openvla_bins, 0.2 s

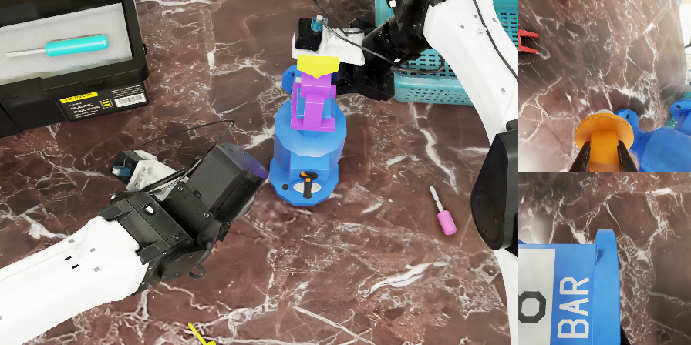R 104 -121 889, -53 33 78, 5 -91 42, 9. L -59 18 814, 8 -26 96, 44 -86 -27, 22. Camera 857, -1 -41 -91

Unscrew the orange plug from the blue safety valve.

128 128 128 128 128 129 0 121 113 138 81 123 130 0
